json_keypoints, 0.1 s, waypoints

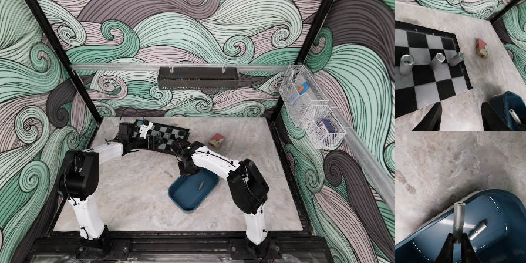R 311 -37 93, 22 4 -97, 24 -97 1, 11. L 468 130 123, 44 -75 -49, -46 -66 59, 49. Camera -131 -64 909, 65 -1 -76, 0 -100 1
{"right": {"points": [284.0, -41.4, 209.9, 307.0, -21.4, 92.8, 314.4, -51.7, 93.3]}, "left": {"points": [415.1, 219.3, 182.6, 452.7, 106.9, 143.6, 484.3, 152.5, 103.1]}}

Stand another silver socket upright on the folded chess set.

{"right": {"points": [306.6, -36.0, 246.4, 336.5, -7.6, 133.3, 345.1, -25.7, 132.8]}, "left": {"points": [399.5, 221.2, 204.8, 430.9, 101.4, 187.4, 466.0, 138.1, 139.3]}}
